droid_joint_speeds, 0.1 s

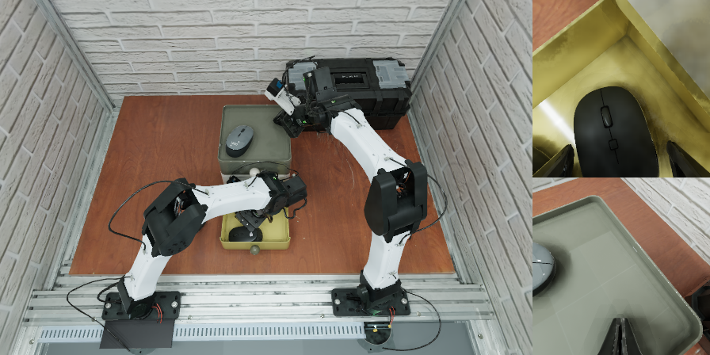R joints 20 108 98 -37 -26 -29, 455 -70 222, 43 62 -65, 84 -55 3, 0. L joints -59 125 93 -64 -26 -110, 263 13 35, 33 31 -89, 76 -65 5, 80. Camera -141 -39 908, 51 1 -86, -1 -100 -2

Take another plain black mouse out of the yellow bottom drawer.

[0.00, -0.01, 0.00, 0.00, 0.01, 0.02, 1.00, 0.00, 0.00, 0.00, 0.01, 0.00, 0.01, 0.18]
